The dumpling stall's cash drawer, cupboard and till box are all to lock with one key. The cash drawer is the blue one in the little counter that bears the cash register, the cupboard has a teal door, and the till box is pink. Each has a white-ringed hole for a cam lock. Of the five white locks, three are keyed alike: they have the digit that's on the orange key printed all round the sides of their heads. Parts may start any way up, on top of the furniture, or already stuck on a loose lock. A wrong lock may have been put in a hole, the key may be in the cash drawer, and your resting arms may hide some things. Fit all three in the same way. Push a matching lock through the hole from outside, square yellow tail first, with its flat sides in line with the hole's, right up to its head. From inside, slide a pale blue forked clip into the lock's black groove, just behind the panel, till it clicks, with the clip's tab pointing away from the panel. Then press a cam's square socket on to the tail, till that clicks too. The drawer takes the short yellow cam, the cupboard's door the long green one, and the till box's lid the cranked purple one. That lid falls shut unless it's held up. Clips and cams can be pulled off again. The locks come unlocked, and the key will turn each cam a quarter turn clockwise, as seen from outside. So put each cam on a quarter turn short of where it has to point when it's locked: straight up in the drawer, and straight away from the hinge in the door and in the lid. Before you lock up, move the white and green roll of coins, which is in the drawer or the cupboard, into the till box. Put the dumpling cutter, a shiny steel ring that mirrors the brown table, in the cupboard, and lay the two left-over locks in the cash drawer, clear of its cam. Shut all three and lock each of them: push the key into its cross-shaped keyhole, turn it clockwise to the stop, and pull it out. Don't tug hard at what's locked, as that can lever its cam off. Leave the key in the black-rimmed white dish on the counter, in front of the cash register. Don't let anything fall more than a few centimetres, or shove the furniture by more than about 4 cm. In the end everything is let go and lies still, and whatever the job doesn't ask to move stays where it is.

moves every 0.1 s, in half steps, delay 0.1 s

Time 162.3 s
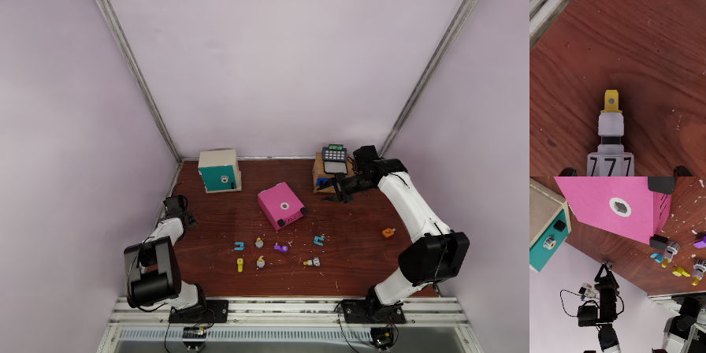C549 R547656362426565514526548416030 L406709359468585542579499561057

L494526494496502498500
L495526491
L496528489494502497500
L498522489
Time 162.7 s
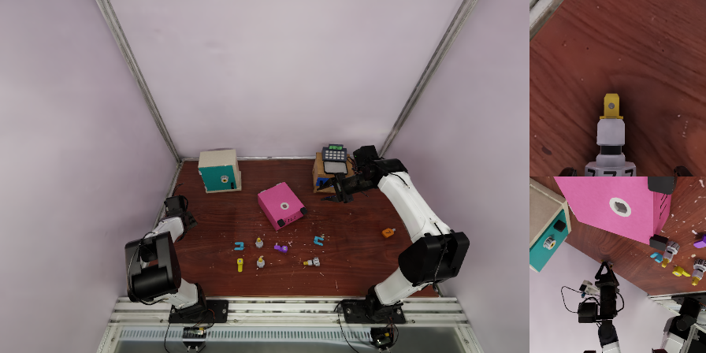C549 R547656362426565514526548416030 L405712360468585542579500561057

L498518489
L499514491
L499512491
L498512489
L498512489
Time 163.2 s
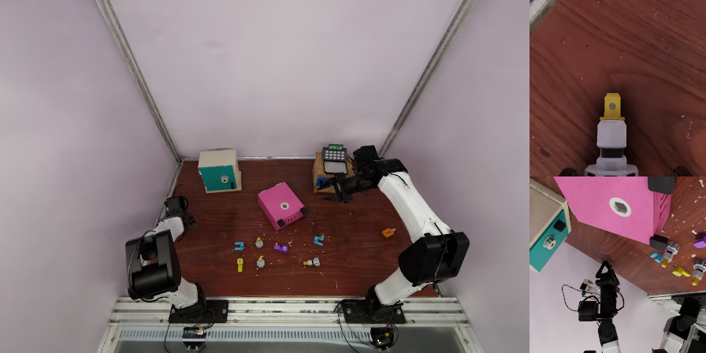C549 R547656362426565514526548416030 L405712360469586541579500561057

L499512491
L503510494
L502504496
hold
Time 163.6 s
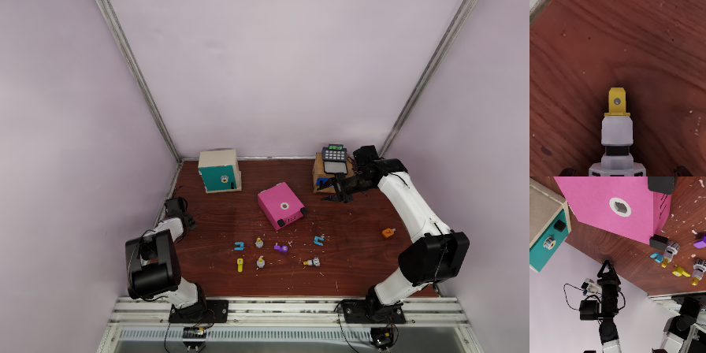C549 R547656362426565514526548416030 L405714359470586540580500560057

L500500500
hold
hold
L500498500501500502460
L500498500501500502460
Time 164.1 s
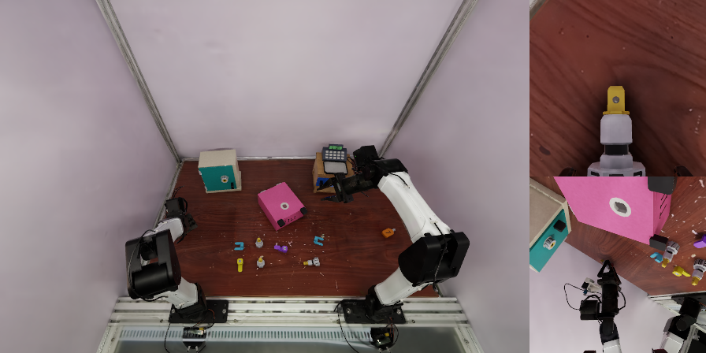C549 R547656362426565514526548416030 L405714359470586540580500560039

L500498500500500500461
L500498500500500500471
L499498498500500500471
L499498498500500500471
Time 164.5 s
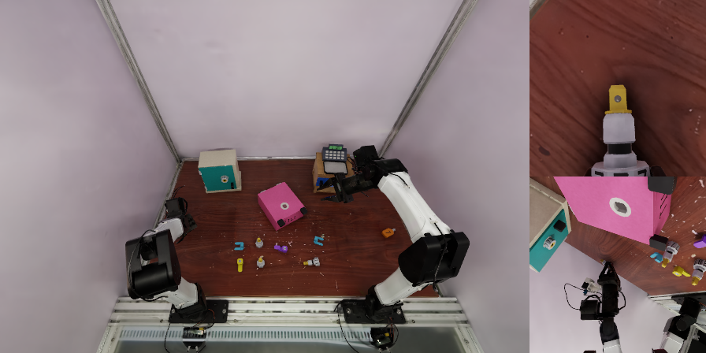C549 R547656362426565514526548416030 L405714359470586541580500560029

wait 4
R530498499510506497500 L502476496495500503490
R559496498518512494500 L506454494489502504490
R586492496529520490500 L507442496488506507490
R604480504542522485500 L505436504490512511490
R598478505547520482500 L521450504476530519490
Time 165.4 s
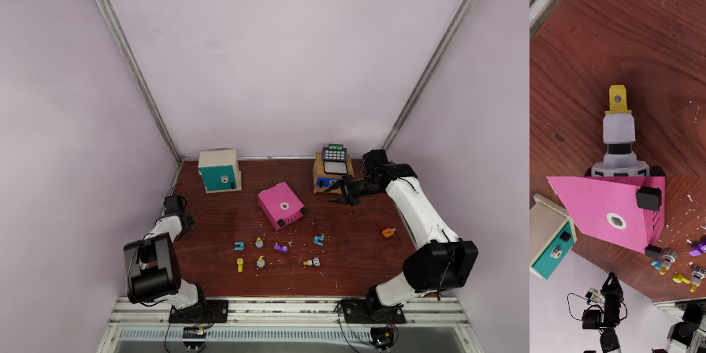C549 R558656360429566525519552417030 L405708358469587537581503559029

R592480507545518481500 L537462504461548525490
R572488504534516483500 L555464512453564530490
R556490505526512485500 L565468513446574531490
R527490510521504488500 L573472513444580530490
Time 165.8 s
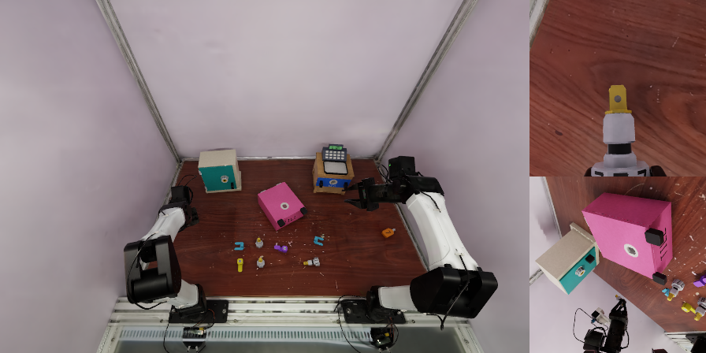C549 R570654359437565542514563424030 L413701361469589532592521532029

R506488518516496491500 L576472511444582530490
R501490518514496492500 L581468513448584530490
R504492519512498493500 L586466512451586531490
R503492517512498493500 L589466510452586533490
